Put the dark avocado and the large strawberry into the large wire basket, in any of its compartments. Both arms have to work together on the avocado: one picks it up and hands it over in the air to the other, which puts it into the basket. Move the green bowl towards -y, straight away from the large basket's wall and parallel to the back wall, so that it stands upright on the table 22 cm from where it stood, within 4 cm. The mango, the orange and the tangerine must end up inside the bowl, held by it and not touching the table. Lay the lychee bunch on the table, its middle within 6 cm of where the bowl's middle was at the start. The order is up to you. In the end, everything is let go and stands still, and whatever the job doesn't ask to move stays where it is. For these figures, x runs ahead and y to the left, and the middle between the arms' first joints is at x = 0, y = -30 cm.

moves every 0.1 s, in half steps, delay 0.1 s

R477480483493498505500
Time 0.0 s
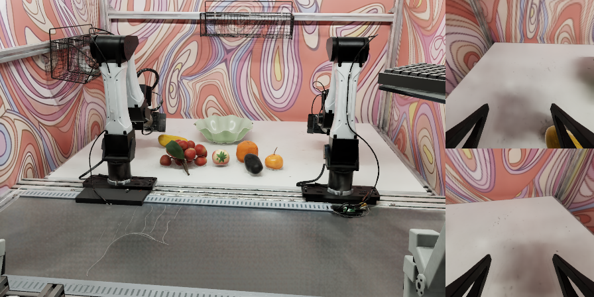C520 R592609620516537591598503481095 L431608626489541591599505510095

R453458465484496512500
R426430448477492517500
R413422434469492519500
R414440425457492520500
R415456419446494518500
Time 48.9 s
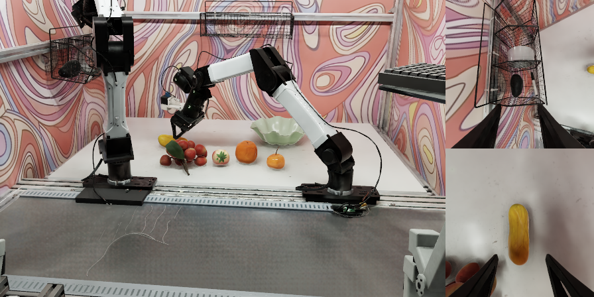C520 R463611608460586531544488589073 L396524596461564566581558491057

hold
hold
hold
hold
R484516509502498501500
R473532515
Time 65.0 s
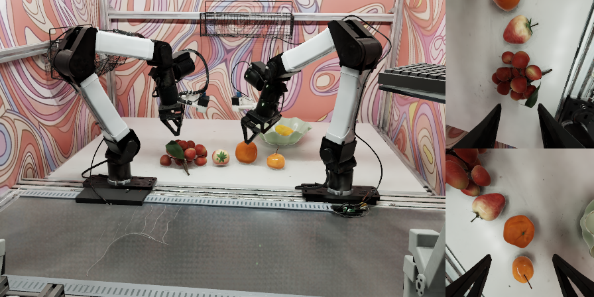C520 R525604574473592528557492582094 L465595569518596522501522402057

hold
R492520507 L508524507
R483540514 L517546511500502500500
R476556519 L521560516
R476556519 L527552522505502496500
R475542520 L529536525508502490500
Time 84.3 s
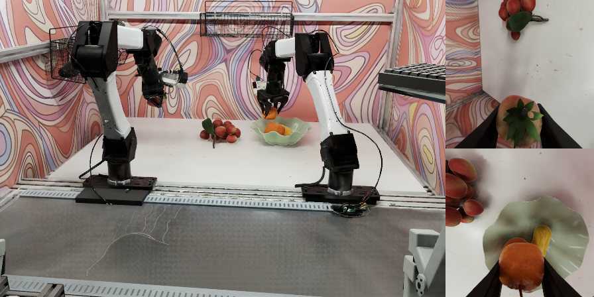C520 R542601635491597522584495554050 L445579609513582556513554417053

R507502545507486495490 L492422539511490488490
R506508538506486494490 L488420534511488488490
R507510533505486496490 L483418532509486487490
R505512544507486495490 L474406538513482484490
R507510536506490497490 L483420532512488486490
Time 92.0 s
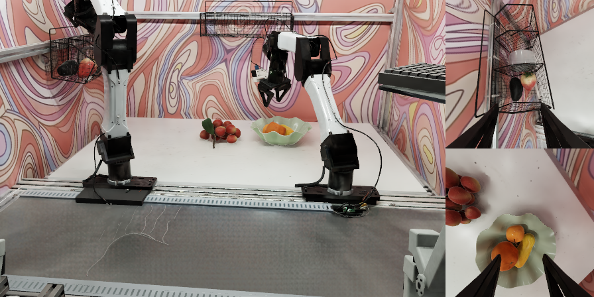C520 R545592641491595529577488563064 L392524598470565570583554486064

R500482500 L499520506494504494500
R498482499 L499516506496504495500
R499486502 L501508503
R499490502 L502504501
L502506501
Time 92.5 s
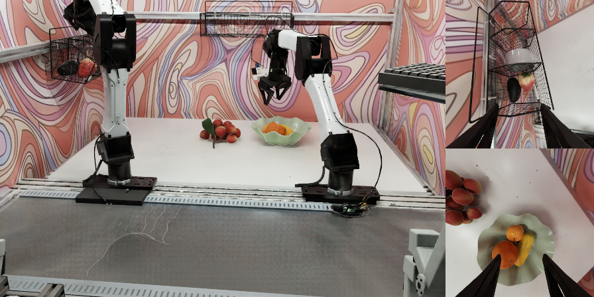C520 R545589641491595530577487563064 L392526599473567570584552482064

L500506500
L500504500
hold
hold
hold
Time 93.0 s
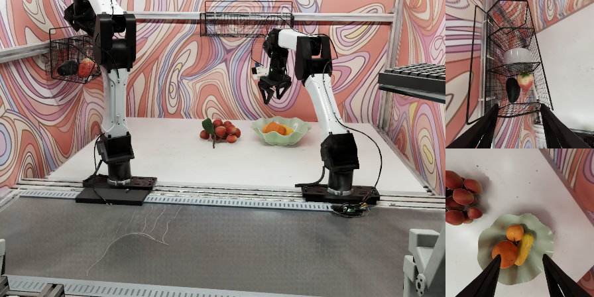C520 R545589641490595531577487563064 L392527599474567569584551482064

R499504502
R498506499
R498506499
R498506499
R498506499
R500506500
R500506500
R500506500
R498506499
R500506500
R500506500
hold
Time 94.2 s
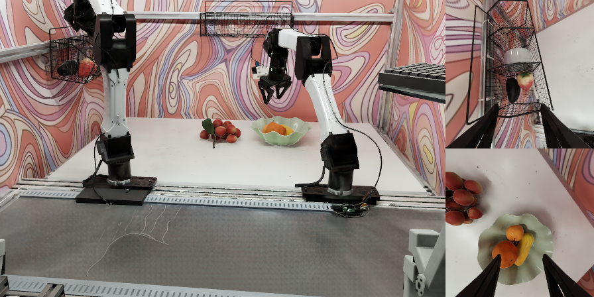C520 R545589641491595531577487563064 L392527599474567569584551482064

hold
hold
hold
hold
hold
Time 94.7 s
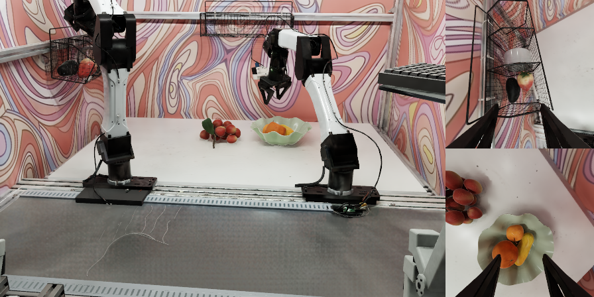C520 R545589641490595531577487563064 L392527599474567569584551482064

hold
hold
hold
hold
hold
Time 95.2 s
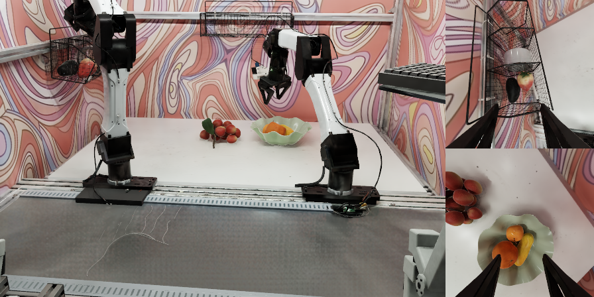C520 R545589641490595531577487563064 L392527599474567569584551482064

done
